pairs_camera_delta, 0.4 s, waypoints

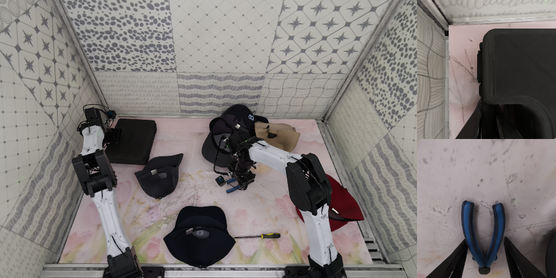R 127 182 973, -9 64 76, -47 -70 54, 60. L -453 -8 1106, 4 11 99, 100 6 -5, 17. Camera 884, 1 -63 -78

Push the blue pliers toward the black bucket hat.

R: position x=-16 y=+8 z=-6 rotation rx=-0.5 ry=+0.4 rz=+0.3 grip=+6 | L: position x=-1 y=-9 z=-6 rotation rx=+1.4 ry=-0.2 rz=+0.3 grip=-15
